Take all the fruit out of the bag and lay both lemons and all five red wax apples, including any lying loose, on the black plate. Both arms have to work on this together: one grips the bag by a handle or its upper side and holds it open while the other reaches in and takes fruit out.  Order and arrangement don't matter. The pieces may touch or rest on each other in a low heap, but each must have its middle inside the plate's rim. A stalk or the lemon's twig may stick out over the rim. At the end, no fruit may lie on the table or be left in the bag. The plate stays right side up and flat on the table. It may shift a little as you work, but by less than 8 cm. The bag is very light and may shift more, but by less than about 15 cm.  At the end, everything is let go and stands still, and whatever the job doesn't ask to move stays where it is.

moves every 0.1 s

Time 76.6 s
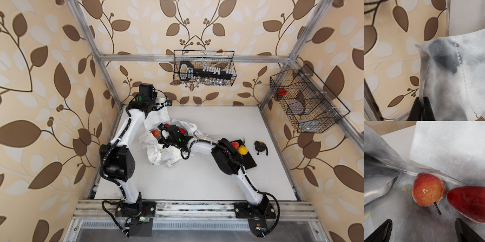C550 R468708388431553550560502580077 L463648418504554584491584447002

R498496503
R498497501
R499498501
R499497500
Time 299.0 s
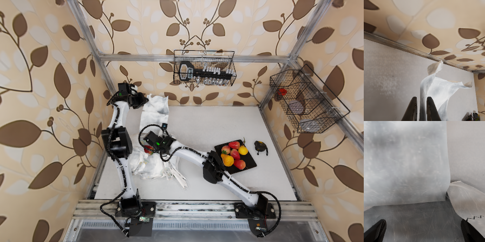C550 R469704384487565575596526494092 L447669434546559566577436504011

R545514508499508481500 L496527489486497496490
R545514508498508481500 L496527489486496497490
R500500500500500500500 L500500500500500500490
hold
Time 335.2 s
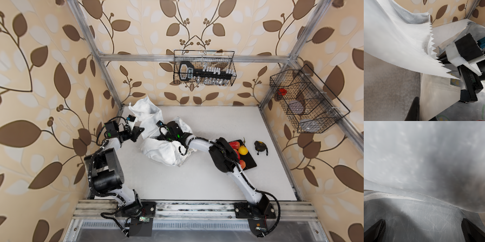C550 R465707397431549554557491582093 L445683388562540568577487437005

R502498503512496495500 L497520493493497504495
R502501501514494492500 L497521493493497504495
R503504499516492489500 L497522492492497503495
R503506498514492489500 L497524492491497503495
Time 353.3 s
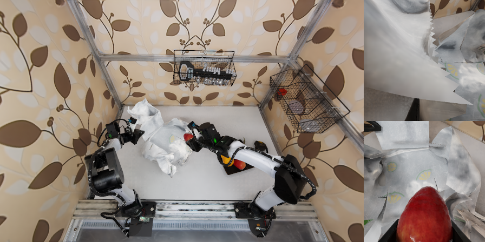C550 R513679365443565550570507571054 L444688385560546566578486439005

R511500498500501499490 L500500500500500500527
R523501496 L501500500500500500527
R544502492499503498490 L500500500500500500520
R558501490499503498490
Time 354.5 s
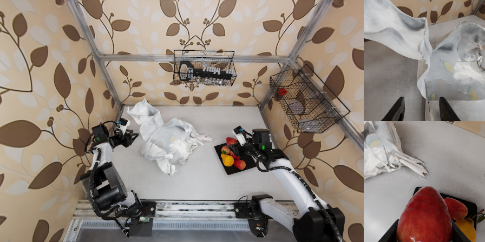C550 R576680358460569560584502554054 L437674374554545571582490444041

R557513475495493498490 L498467479498494502500
R554515475496492499490 L497476484496494501500
R542522477497490500490 L496491490495496500500
R531530480498489501490 L495499495494496500500
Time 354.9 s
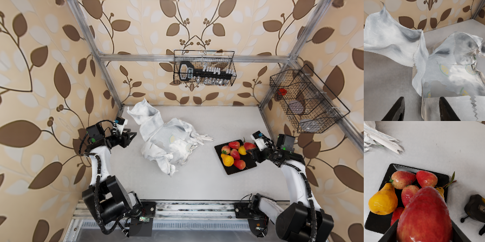C550 R599685353467573560587500549054 L437666369551544573584492446041

R517537484499488503490 L495503498495497500500
R511541486500488504490 L495502500496497501500
R506533492502490503490 L495501501497498501500
R505525497504491502490 L495501501497498502500
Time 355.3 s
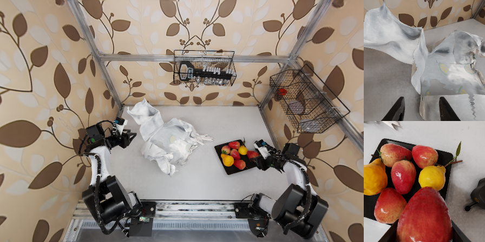C550 R606698347463575555585504552054 L437666369551546573584491447041

R500511502505492502490 L495501501498498501500
R497504503504494503490 L496502501
R494499503503495503490 L497503500
R493499502502496504490 L499503501
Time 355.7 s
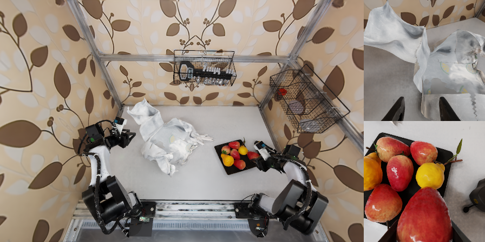C550 R607700348463574556583500556054 L436666369549547573585491448041

R493499501502497504490
R493500501501497505490
R493500500501498504490
R495501499500498503490
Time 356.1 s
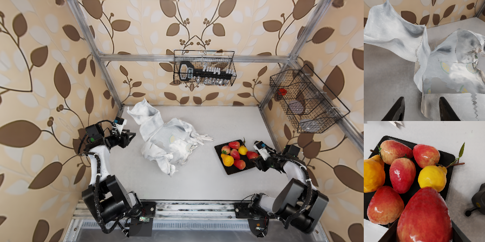C550 R606700348459572556582502557054 L436667369549548573585490448041

R497500499
hold
hold
hold
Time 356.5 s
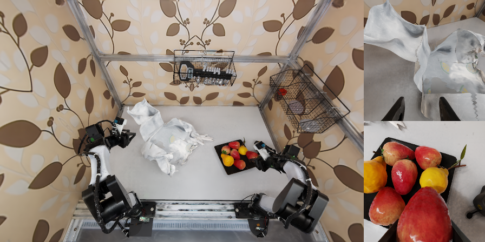C550 R605700348458572556581502558054 L436667369549548573585490448041

hold
R502511499
R504521500
R504528499
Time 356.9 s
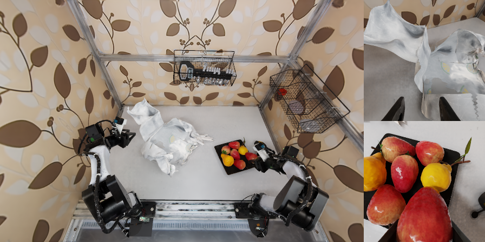C550 R605703347457572555581504558054 L436666369549547573585491449041

R505527502
R506521505503500498490
R506517507504500497490
R506509507504500497514
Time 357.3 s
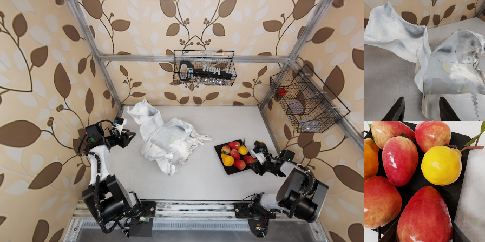C550 R605712346456573553581507558054 L436666369549547573585491449041

R505503506504500497511
R505500505503501497509
R503500503
R502500502
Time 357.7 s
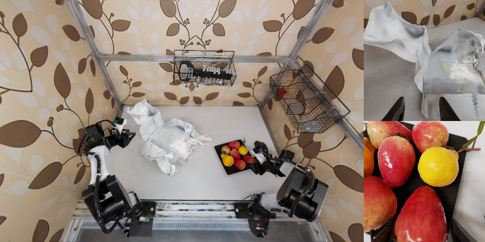C550 R606712347457572555581504558064 L436666369549547573585491449041

R502500501
R502500501
hold
hold
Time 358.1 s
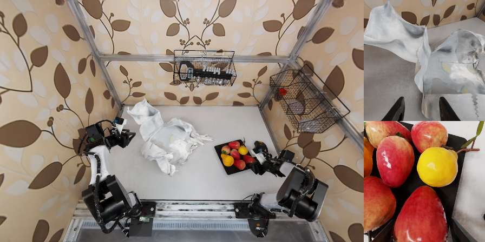C550 R606713348458572555581503558064 L436666369549547573585491449041

hold
hold
R503491496
R506483492
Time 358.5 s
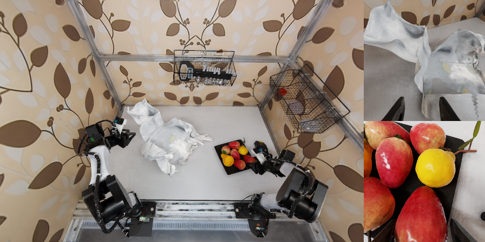C550 R607711347459572556582502557064 L436666369549547573585491449041

R509471488
R509463487
R506455486498500500500
R501452485497501502500
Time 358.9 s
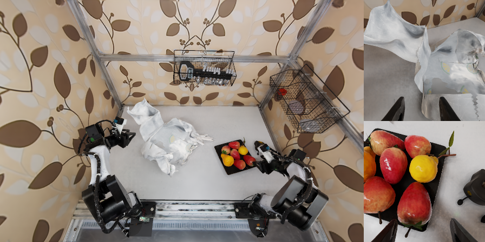C550 R612700345463572559584499554064 L436666369549547573585491449041

R498450484496502502505
R498451484495503503505
R496460484494503503500
R496469486494503503500
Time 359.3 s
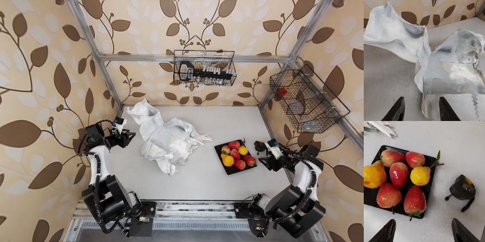C550 R613684343466572561586498551068 L436666369549547573585491449041

R495484488494501503500
R496493491495501503500
R497498493496500502500
R499498496497500501500
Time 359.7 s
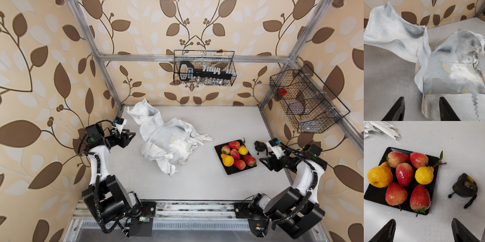C550 R612682341465573559587502550068 L436666369549547573585491449041

R500498497
R501497498
R501498499
hold
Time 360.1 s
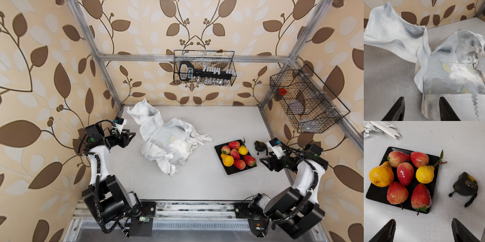C550 R612681341465574558587502549068 L436666369549547573585491448041

hold
hold
hold
hold
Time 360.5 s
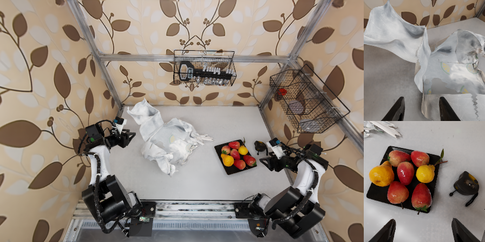C550 R612681341465574557587503549068 L436666369549547573585491448041

hold
hold
hold
hold
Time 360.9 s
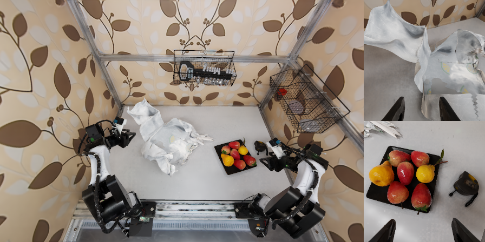C550 R612681341465574557587503550068 L436666369549547573585491448041

hold
hold
hold
hold
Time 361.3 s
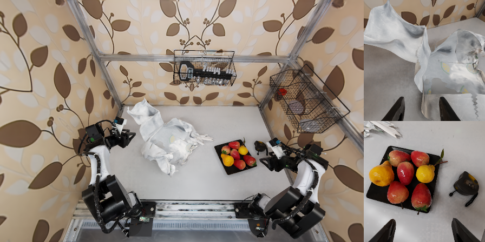C550 R612681341465574557587503550068 L436666369549547573585491448041

hold
hold
hold
hold
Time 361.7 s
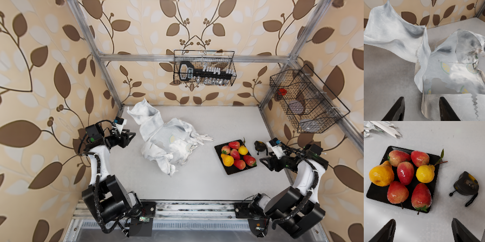C550 R612681341465574557587503550068 L436666369549547573585491448041

done
